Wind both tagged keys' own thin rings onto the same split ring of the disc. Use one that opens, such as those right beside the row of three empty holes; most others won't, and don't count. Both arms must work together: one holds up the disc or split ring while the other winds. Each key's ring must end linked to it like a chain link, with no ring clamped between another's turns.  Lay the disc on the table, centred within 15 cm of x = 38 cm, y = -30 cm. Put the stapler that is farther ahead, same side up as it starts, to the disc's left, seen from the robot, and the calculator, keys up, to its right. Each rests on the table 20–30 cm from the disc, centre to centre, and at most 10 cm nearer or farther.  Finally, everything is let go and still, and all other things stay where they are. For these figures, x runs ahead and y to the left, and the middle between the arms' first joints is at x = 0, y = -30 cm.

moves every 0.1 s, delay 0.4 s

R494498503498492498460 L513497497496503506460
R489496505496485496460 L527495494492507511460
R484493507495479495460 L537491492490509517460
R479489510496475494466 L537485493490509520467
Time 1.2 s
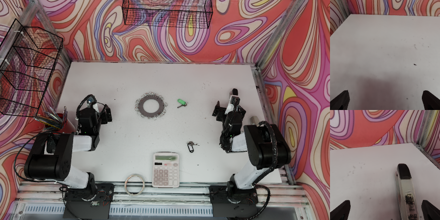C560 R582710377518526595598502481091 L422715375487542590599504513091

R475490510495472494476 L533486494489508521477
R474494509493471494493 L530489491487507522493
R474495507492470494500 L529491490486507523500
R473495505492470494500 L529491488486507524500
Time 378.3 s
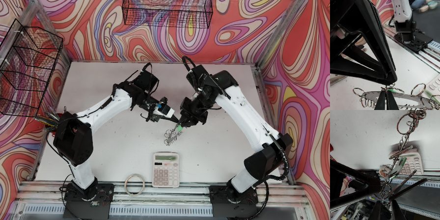C560 R517673330451586483582539459013 L518676335584536459448531420001

R508503509505502496500 L493510496497498507499
R508498508508500492500 L494510496496495504499
R509493507512499487500 L495509495495491500499
R509490506517497483500 L496507495492487496499
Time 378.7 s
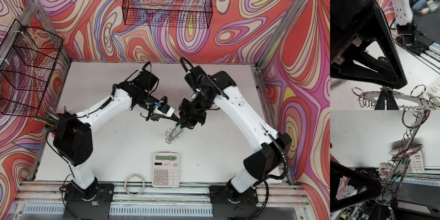C560 R517674329452586482583538459013 L518675335585534459449532420001

R508490502518496481500 L499501501492484492499
R506492495516493482500 L504498508493481490499
R507493493516491482500 L507497512492479489499
R509493493518494484500 L508495514493480492499
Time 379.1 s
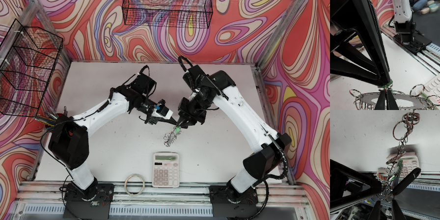C560 R518673333460591492587535465013 L514678331586534463453524415001

R510493492520497487500 L509492517494482494499
R511492492522499491500 L509490518492483497499
R512490492524501495500 L507494516488483499499
R510488495526503498500 L506499514484483501499
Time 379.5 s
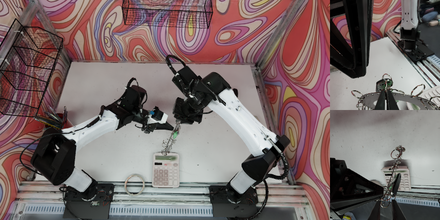C560 R516672332475597507594526480013 L512680328593525473469514406001

R508489497526503499500 L505501512481482502499
R506491499526504500500 L505501513480482503499
R505492501526504500500 L505501513479482502499
R505491501526504501500 L505500513479482502499
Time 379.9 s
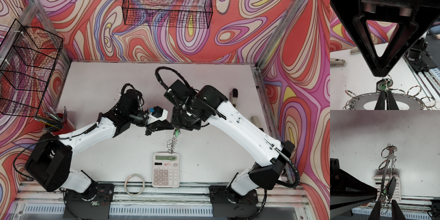C560 R517672329484596524597520488013 L513677329596521479478503402001

R505490502527504502500 L504502513478482501499
R506490502527504503500 L504501513478482501499
R506489501527504503500 L504500513478481500499
R505490503527505504500 L505498513480482500499
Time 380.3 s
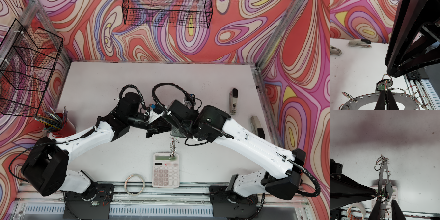C560 R518673326487587548598518495013 L514677328597521485491476403001

R505491504528505505500 L505498514481482499499
R505493507527504505500 L505497515485482499499
R505492509526504506500 L504498515488483499499
R503489510523503506500 L503498515492485498499
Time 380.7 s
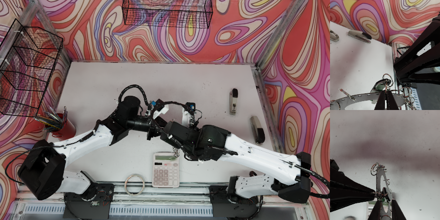C560 R518674325487572568599517501013 L514678326597522491503451413001

R502486507517503505500 L503497516497487498499
R501485505510502505500 L503498516501490498499
R501486503506502504500 L504497515504492498499
R503490501504501502500 L504497515505493498499
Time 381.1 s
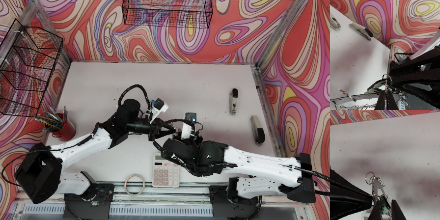C560 R519676326488557582599517504013 L514678326597523495511437423001

R504493500 L504497515506493498499
R505494499 L503497513506494498499
R504496499 L503498511505495498499
R503498499 L502500508503497499499
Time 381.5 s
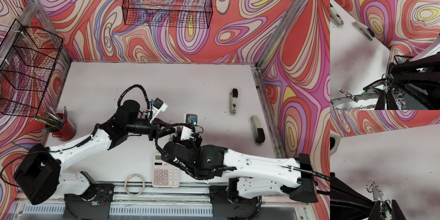C560 R518674327487547587598520504013 L514678327597523498515433427001

R502501499 L502502505
R501502499 L501503502
R501502499 L500502501
R501502500 L500501499
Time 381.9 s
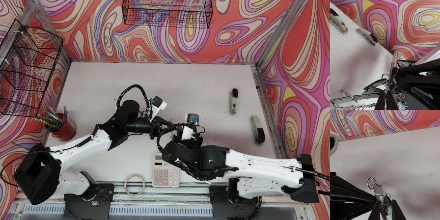C560 R519672327487545588598521504013 L515676329598521504517436425001

R501502500
hold
hold
hold
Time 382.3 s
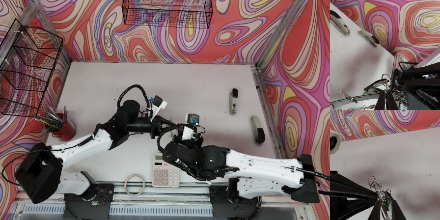C560 R519672327487545588598520504013 L515677330598521505518437425001

hold
hold
hold
hold
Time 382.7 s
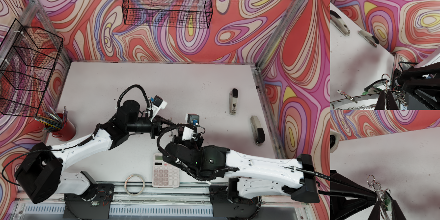C560 R519673327487545588598520504013 L515677330598521505518437425001

hold
hold
hold
hold
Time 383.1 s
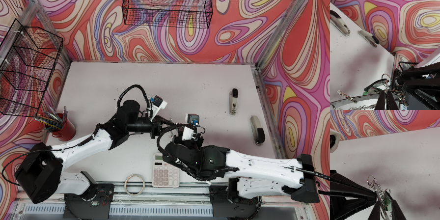C560 R519673327487545588598520504013 L515677330598521505518437425001

hold
hold
hold
hold
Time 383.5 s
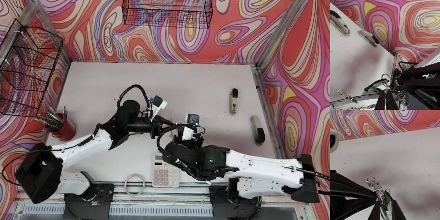C560 R519673327487545588598520504013 L515677330598521505518437425001

hold
R499501499
R499503500
R498504500
R497504500
R496503501
R496503503
R495504505
R494504505
R494503506
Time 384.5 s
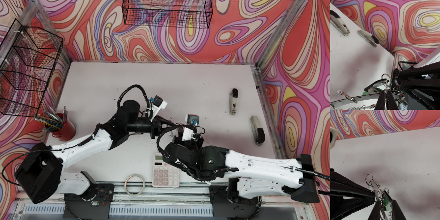C560 R519674327488546588598519504013 L515677330598521505517437425001

R494503506
R494503505
R494502503
R494502501
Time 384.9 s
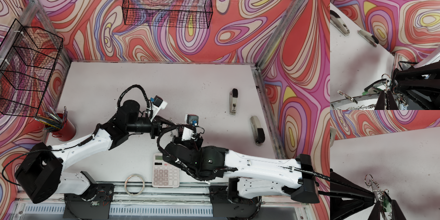C560 R519675328488545588598519504013 L515677330598521505517437425001

R495501501
R495501501
R496501501
R496501501
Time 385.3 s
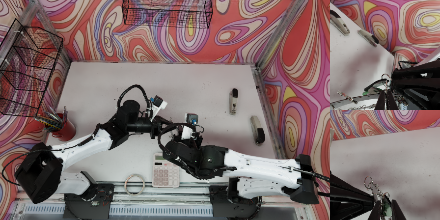C560 R519675329488545588598519504013 L515677330598521505518437425001

R498500501
hold
hold
hold
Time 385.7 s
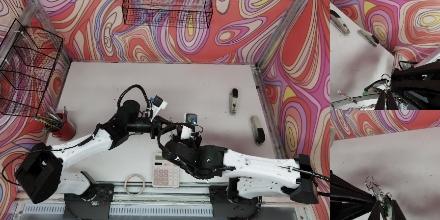C560 R518675329487546588598519504013 L515677330598521505518437425001

hold
hold
hold
R500501501
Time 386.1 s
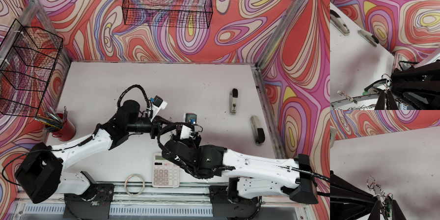C560 R518676329487546588598520504013 L515677330598521505518437425001

R500502501
R499502501
R499502500
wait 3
R500502501
R500502501
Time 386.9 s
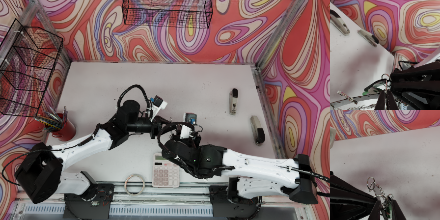C560 R517676330487545588598520504013 L515677330598521505518437425001

R500502501
hold
hold
hold
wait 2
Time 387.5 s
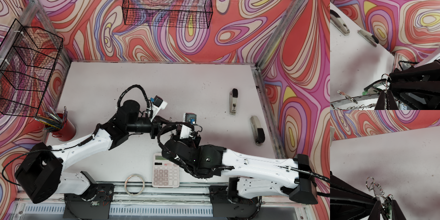C560 R517676330487545588598520504013 L515677330598521505518437425001

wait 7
R501499500
R502499499
R502499499
R502499499
R502499499
R502499499
R502499499
R502499499500500500495
R501499499500500500495
hold
hold
hold
hold
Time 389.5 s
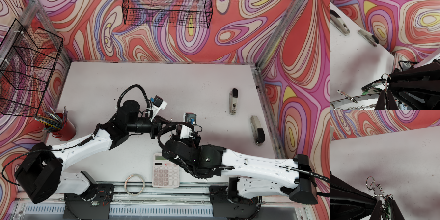C560 R518676330487546588598520504007 L515677330598521505518437425001

R501499500500500501495
R501499501500500501495
hold
hold
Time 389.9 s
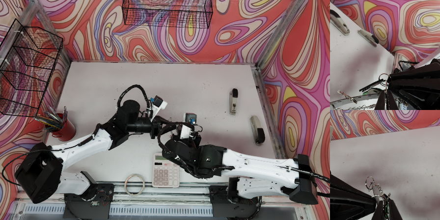C560 R518676330487546588598519504007 L515677330598521505518437425001

hold
R500499500500500500506
hold
hold
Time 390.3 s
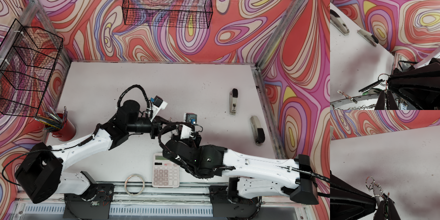C560 R518676330486546588598520505004 L515677330598521504517437425001

hold
R500498501494500500500 L500501502501501500499
R500497501488500500500 L499501503503503500499
R500496501483500499500 L499501503504504500499
R500496501481501499500 L500502503505506500499
R500497500481501499500 L500503503505507501499
R501497499480501499500 L500503503505507501499
R500497498478500500500 L499503502507508501499
R499498497475500500500 L498503502509509501499
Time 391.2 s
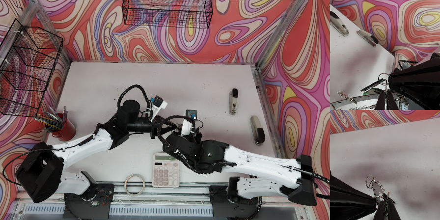C560 R518676330486555582598520503004 L515677330598521503516438423001

R499500497474500500500 L498503502511510501499
R500502496473500500500 L499504501512511502499
R501503495472499500500 L499504499512512502499
R501503494472499500500 L499503498512512501499
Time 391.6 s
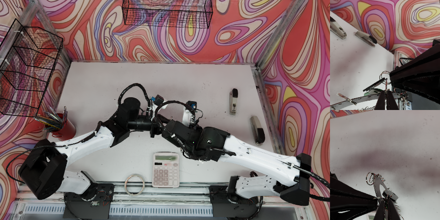C560 R518674331487573567598521497003 L515677331598520499510445417001

R501503493471498500500 L498503498511512500499
R500503492471498501500 L498502497510512500499
R500504491471497501500 L498501498509511500499
R500504490471497502500 L498500498509511500499
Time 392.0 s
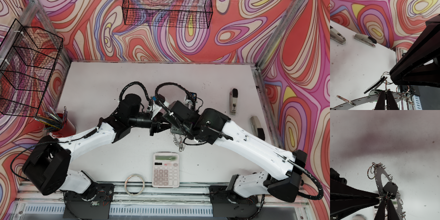C560 R518674332485587547597522489002 L516677332598520493503457410001

R500504489472499505500 L498500498508514502499
R500503489474502508500 L498499499508516504499
R499502488481501507500 L498499498505513503499
R497501488487499504500 L497499495502510502499
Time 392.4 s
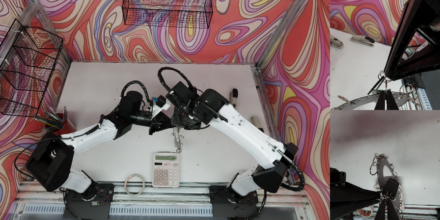C560 R518674333482596523596522482002 L516678332597521487494467406001

R496502489491498502500 L495501494499506501499
R497502492494498500500 L496500496498504500499
R497502494495498500500 L497498499498503500499
R498502495496498499500 L497498499498502500499
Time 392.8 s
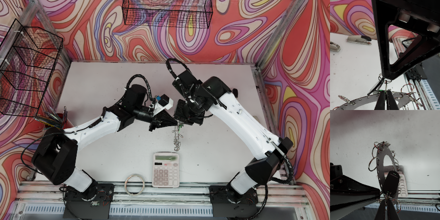C560 R519674333475596508593526474002 L516678333594525478485475404001

R499501497497499499500 L498498500
R500501497 L499497501
R501501498 L500497501
R501501498 L500497501
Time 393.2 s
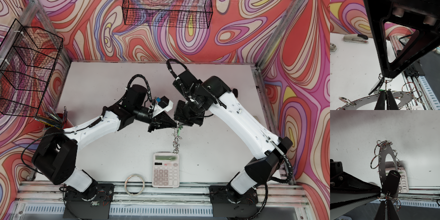C560 R518674332474596505593527474002 L516678332594526476482475405001

L500498501
L500498501
hold
L500498501
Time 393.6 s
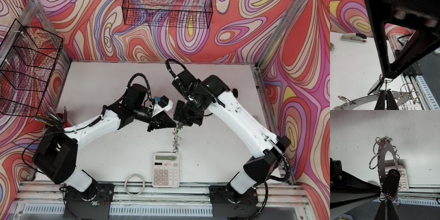C560 R518674331474596503593526474002 L515678332593526475481473405001

hold
hold
hold
hold
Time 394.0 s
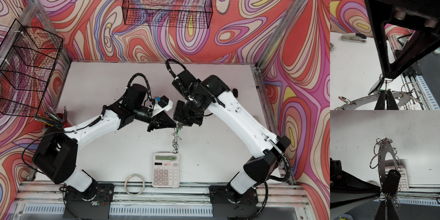C560 R518674331474596503593526474002 L515678332593525474481473405001

hold
hold
hold
hold
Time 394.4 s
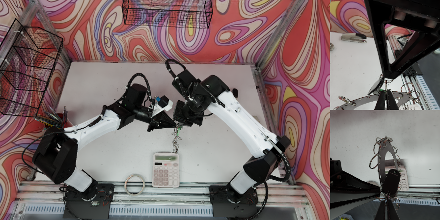C560 R518674331474596502593526474002 L515678332593525474481474405001

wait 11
R501500500500500500514 L500500499
R501500500500500500507 L499500498
L499500498
R495499504 L500500496
R494498504509502502500 L501500495
R493498504516503500500 L501500495
R494498503523505498500 L501500495
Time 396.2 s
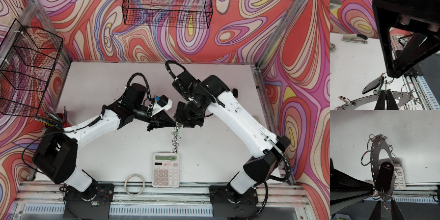C560 R520675330477597500594522474007 L515678333594525475482474405001

R496494505527507499500 L501500495
R497492509529509499500 L501501495
R498491512530510499500 L501503496
R497491514531511499500 L500504498
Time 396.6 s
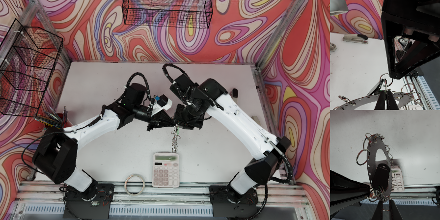C560 R519676328480598506595520475007 L515678333594525476482474405001

R497492514531511499500 L500505498
R498491514531511500500 L500504498
R498489514531511500500 L500505498
R499488513531511501500 L500503499
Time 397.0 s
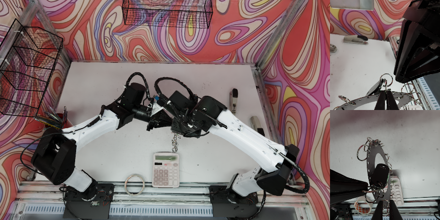C560 R519677326488595529596519478007 L515677332594525476482475405001

R499488513532511501500 L501502499
R500488512524509503500
R500486512517508504500
R500485511511506506500
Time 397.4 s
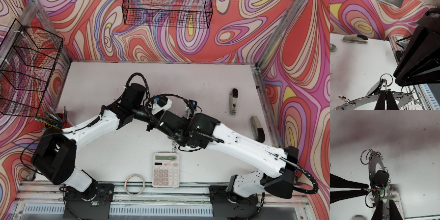C560 R518678327497585552596518478007 L515677332594525476482475405001

R500488508508504505500
R499490506506503505500
R499492505505502504500
R499493503503501503500
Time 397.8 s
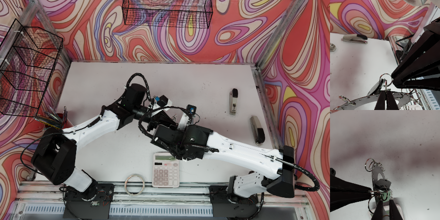C560 R518678328502574567595519476007 L515678332594525476482475405001

R500495502502501502500
R500498500
hold
hold
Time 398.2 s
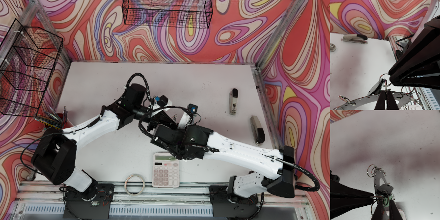C560 R518676329503571571594522475007 L515678332594525476482475405001

hold
R499501500
R499501502
R499501502
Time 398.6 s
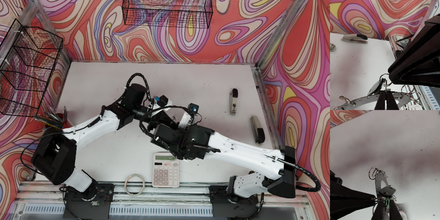C560 R518675330502569572594524474007 L515678332594525476482474405001

R499501501
R499501501500499500495
R499501501500499500495
R499501501
hold
R501502500
R501502500
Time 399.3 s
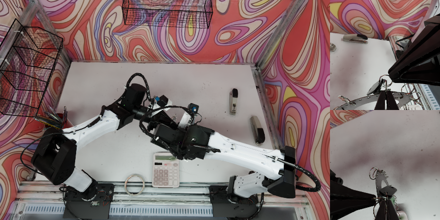C560 R518675330502569572593524474001 L515678332594525476482474405001

hold
hold
hold
R501501499499500500512
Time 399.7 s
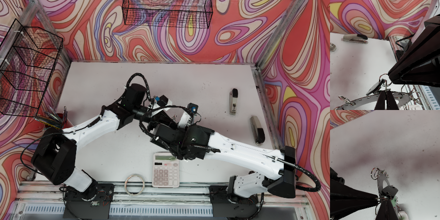C560 R517675330501569572594524475000 L515678332594525476482474405001

R502501498499500500512
R502501498499500500509
hold
R500502500
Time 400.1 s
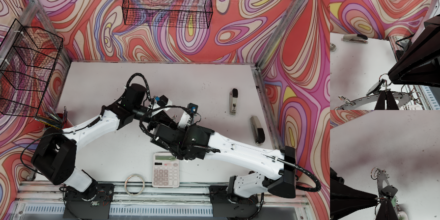C560 R517675330501569572594524475003 L515678332594525476482474405001

R500503500
R500504501
R500505502
R499503502
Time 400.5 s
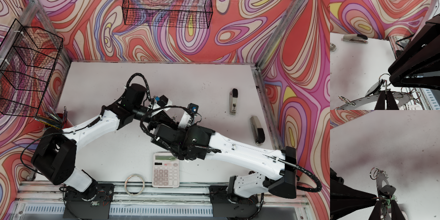C560 R518675330501569572594524475012 L515678332594525476482474405001

R499501501
R498500501
hold
hold
hold
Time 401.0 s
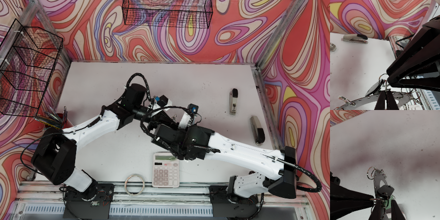C560 R518677330502570572594523475012 L515678332594525476482474405001

hold
hold
hold
R499499501
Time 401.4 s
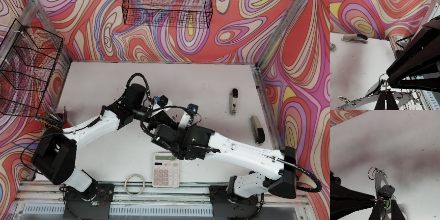C560 R518677330501570572594524475012 L515678332594525476482474405001

R499500501500500500496
hold
hold
hold
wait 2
